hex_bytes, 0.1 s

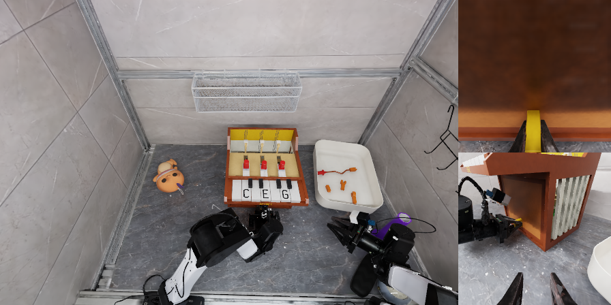R 345 744 343, -73 15 67, 68 2 74, 30. L 110 825 464, 4 22 97, 100 0 -4, 12. Camera 877, -2 73 68, 100 2 0

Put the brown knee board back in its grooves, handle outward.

800800800800800800AED7D77F880B8017EE81DFFF
